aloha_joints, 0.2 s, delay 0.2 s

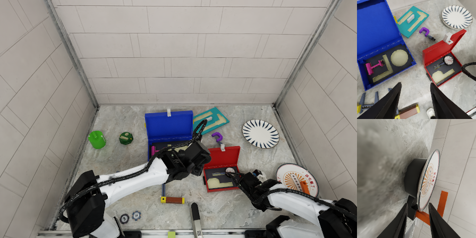R joints 27 68 20 -47 59 6, 167 -383 65, 34 -79 -51, 22 -46 86, 39. L joints -56 89 69 -33 -20 -26, 266 -3 172, 59 -28 -76, -41 -91 1, 57. Camera -122 66 886, 65 -1 -76, -1 -100 1
[-0.976, 1.553, 1.196, -0.582, -0.355, -0.460, 0.63, 0.474, 1.193, 0.344, -0.822, 1.031, 0.102, 0.43]

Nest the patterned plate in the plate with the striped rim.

[-0.976, 1.553, 1.196, -0.582, -0.355, -0.460, 0.62, 0.371, 1.116, 0.273, -0.592, 1.028, -0.148, 0.42]
